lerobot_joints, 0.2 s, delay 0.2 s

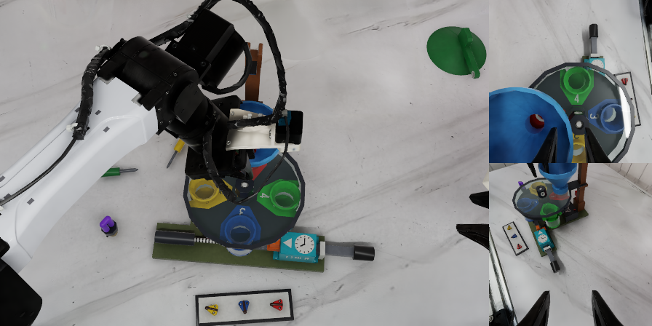R joints -35 66 61 -89 -51 -94, 198 -280 221, 42 67 -62, 85 -53 0, 41. L joints -37 107 102 -69 24 54, 284 5 188, -7 -47 -88, -100 10 2, 24. Camera -10 16 853, 41 -1 -91, -1 -100 1
{"right_j1.pos": -35.3, "right_j2.pos": 65.7, "right_j3.pos": 61.4, "right_j4.pos": -88.7, "right_j5.pos": -51.1, "right_j6.pos": -94.3, "right_grip.pos": 44, "left_j1.pos": -37.0, "left_j2.pos": 107.2, "left_j3.pos": 101.5, "left_j4.pos": -69.0, "left_j5.pos": 24.3, "left_j6.pos": 54.1, "left_grip.pos": 26}

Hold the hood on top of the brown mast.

{"right_j1.pos": -35.3, "right_j2.pos": 65.7, "right_j3.pos": 61.4, "right_j4.pos": -88.7, "right_j5.pos": -51.1, "right_j6.pos": -94.3, "right_grip.pos": 44, "left_j1.pos": -37.0, "left_j2.pos": 107.4, "left_j3.pos": 102.3, "left_j4.pos": -69.4, "left_j5.pos": 24.2, "left_j6.pos": 54.2, "left_grip.pos": 27}
